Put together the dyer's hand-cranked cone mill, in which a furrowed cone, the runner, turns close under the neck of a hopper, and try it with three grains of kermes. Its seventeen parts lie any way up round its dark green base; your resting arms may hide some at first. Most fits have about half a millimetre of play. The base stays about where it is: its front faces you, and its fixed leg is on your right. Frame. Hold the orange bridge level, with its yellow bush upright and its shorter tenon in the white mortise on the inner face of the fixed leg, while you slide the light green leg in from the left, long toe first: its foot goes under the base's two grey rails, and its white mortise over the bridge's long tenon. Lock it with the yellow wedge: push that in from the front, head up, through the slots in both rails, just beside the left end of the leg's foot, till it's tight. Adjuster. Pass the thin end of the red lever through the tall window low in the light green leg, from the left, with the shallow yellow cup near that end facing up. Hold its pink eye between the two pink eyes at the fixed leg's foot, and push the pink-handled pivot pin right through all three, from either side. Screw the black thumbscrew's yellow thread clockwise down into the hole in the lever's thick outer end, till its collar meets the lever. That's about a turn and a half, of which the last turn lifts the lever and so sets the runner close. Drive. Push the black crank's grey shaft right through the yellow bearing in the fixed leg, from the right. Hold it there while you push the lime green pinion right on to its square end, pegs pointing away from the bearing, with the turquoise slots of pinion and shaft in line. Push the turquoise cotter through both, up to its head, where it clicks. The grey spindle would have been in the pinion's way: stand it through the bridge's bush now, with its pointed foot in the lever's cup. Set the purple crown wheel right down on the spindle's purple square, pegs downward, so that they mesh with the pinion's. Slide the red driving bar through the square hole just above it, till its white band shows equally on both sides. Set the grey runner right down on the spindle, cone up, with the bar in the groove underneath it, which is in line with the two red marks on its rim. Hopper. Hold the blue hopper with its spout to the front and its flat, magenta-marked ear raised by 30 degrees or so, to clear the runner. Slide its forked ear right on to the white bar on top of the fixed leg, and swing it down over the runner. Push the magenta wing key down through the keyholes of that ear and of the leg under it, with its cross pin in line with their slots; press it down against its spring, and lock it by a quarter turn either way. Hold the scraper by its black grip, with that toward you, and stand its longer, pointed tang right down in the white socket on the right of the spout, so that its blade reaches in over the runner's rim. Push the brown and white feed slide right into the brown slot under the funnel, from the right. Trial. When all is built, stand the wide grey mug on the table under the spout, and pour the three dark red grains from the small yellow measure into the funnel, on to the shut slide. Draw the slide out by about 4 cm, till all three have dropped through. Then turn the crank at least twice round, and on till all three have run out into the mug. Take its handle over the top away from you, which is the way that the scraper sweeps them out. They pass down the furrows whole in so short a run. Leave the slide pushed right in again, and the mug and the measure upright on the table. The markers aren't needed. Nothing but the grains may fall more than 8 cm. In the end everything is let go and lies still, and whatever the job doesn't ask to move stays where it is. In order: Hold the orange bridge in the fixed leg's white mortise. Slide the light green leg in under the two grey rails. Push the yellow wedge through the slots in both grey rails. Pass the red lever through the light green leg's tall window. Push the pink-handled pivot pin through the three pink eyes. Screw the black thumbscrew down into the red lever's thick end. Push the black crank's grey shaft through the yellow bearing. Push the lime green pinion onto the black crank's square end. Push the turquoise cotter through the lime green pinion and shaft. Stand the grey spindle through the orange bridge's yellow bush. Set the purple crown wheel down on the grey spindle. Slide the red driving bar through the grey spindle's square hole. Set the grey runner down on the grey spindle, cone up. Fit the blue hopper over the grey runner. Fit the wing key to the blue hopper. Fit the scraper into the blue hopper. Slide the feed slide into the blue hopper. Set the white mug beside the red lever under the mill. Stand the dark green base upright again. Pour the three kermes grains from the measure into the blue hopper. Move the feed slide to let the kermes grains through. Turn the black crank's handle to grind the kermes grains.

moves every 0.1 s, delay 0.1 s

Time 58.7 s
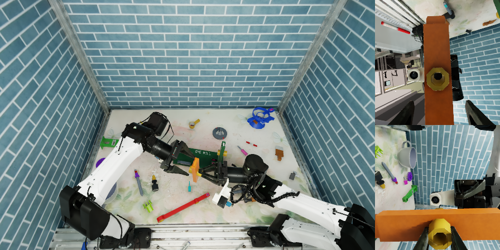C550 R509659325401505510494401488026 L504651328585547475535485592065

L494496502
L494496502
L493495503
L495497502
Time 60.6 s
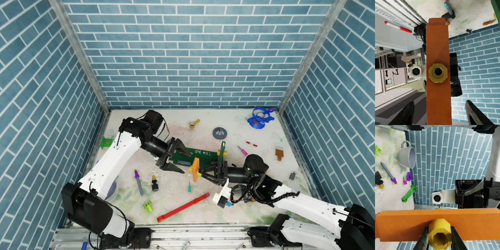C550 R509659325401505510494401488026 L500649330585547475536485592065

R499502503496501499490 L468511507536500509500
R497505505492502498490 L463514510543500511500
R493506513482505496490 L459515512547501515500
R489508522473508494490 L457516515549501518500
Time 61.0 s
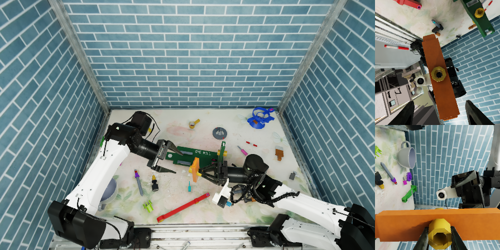C550 R509659325401505510494401489026 L493650330584553488535464586065

R486513531463513492490 L455515517549502522500
R485518535456516490490 L453515519548501525500
R486525537451519489490 L451513519547501528500
R486529536448521489490 L449511519546501531500
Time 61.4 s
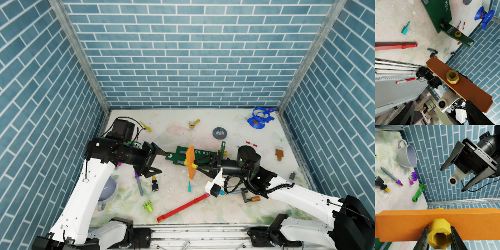C550 R504658335402512517491402519026 L479653332574565518544434561065

R489532534448523489490 L447509519544500534500
R491535532448525489490 L445507519543500537500
R493536531448527490490 L443505517540499540500
R495537529449529490490 L441503516538498542500
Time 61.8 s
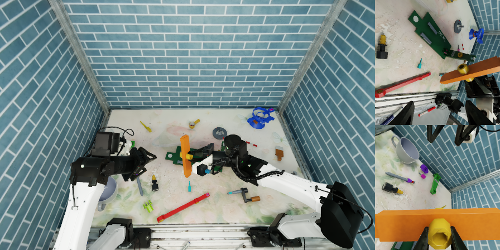C550 R499662346408529526493421561026 L465655333556570544562429534065

R497538527450531490490 L439499514535496545500
R499539525452532490490 L437496511533495546500
R502540523453534490490 L436491507530493548500
R505541521454535490490 L435489504527491550500
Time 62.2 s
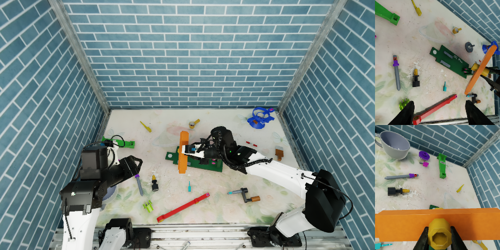C550 R496669357418547533510454588026 L449657332529568567584448516065

R508542518456537489490 L441487501523491547500
R510542516458539489490 L444485499520490545500
R513543513460541488490 L456484501515492535500
R515544511462542488490 L468483503510494527500
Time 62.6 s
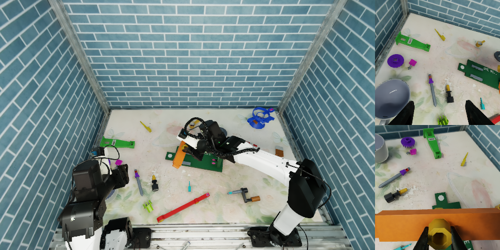C550 R496677365433565537539488591026 L435658329500561580597481515065

R519544509464544487490 L478483507508496518500
R522543507466546486490 L484484508508496513500
R526542504469547485490 L486484508509496509500
R529541502471548484490 L487484508509496508500
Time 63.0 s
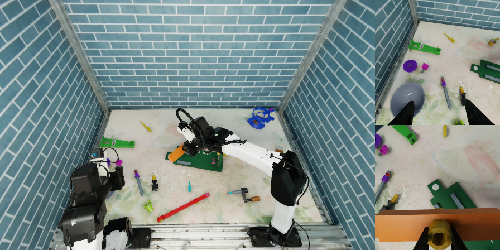C550 R497686372453580537571510570026 L431658328491559580599493516065

R533541499474549482490 L488484508509496507500
R535540497476550481490 L491485508509497506500
R539537494480549480490 L492486508508497505500
R542535492483548480490 L493489506507497504500
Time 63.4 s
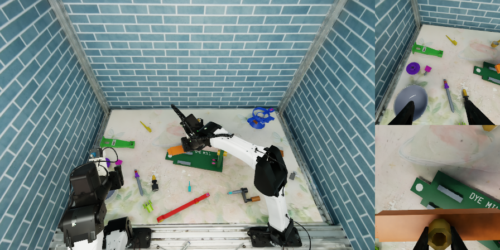C550 R500694376475590534594515529026 L430656329488557582598496517065

R545529490487541481490 L495492505505498503500
R546524489490534482490 L498495503503499501500
R541518487492523484490 L500497502
R535514489494515486490
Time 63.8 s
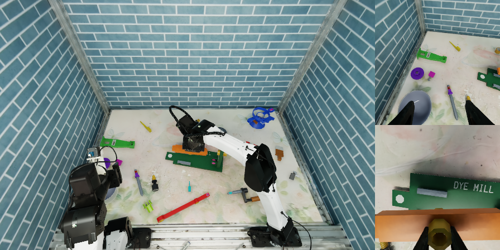C550 R506699376492595531599510495026 L428654330484552584598498519065

R528512490495509487490
R525512490495506488490
R524512489495504488490
R523512489495503488490
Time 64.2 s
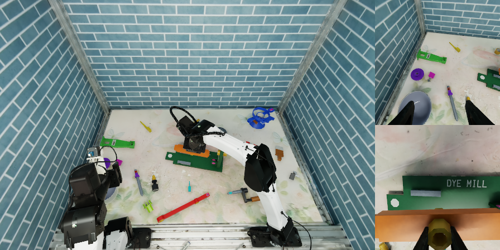C550 R508700376496595530598508485026 L428654330484551584598498519065

R523512489495503488490
R523512489495503488490
R522511489495502489490
R518511490495501490490
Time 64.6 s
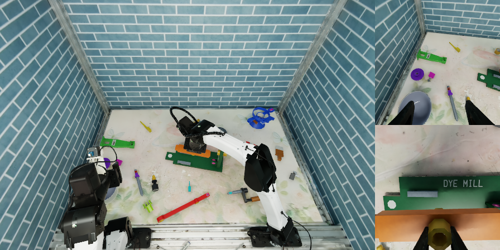C550 R510700375500595530598506483026 L428654330484551584598498519065

R514509491495501492490
R510508493496500495490
R505504495498500497490
R502500498
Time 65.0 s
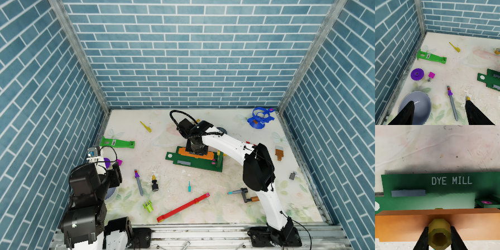C550 R514703373507596527598498482026 L428654330484551584598498519065

hold
hold
hold
R499498500
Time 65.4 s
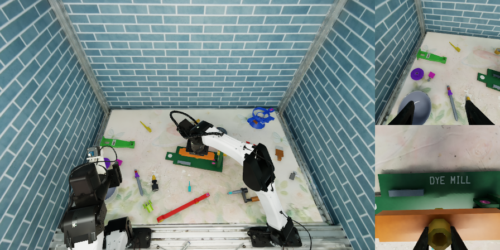C550 R514703373508596526598497482026 L428654330484552584598498519065

R499497500
R499497500
R499497500
R501498500
R504498501
R506498500501500502490
R506496502502500503490
R507491503504501504490
